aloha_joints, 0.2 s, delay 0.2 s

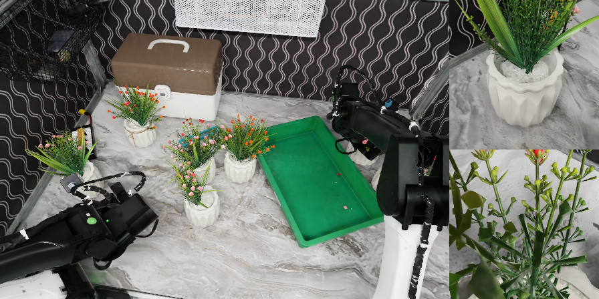R joints 6 128 100 -38 43 53, 516 -363 78, 36 -64 -67, -84 -54 6, 93. L joints -41 55 22 -46 -66 -81, 201 335 116, 65 65 -39, 72 -69 5, 99. Camera -75 -21 720, 61 9 -79, 14 -99 0
[-0.710, 0.955, 0.390, -0.807, -1.152, -1.413, 0.99, 0.112, 2.242, 1.751, -0.672, 0.749, 0.927, 0.93]

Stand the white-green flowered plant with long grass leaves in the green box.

[-0.710, 0.955, 0.390, -0.807, -1.150, -1.413, 0.99, 0.127, 2.210, 1.828, -0.750, 0.765, 0.952, 0.51]
